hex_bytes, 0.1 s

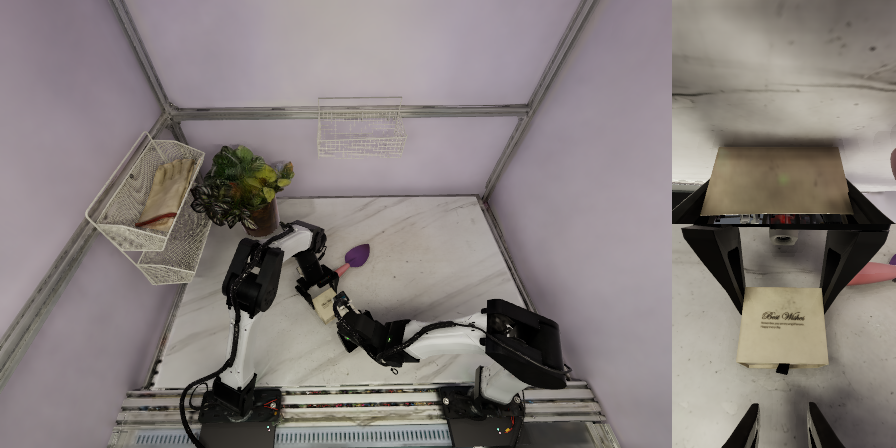R 22 832 316, -42 71 57, 80 0 60, 32. L -42 858 402, 30 86 -42, 81 0 59, 78. Camera 888, 0 77 63, 100 0 0

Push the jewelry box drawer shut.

7F488779D7E180A830A657C97FD77D7F980881435C
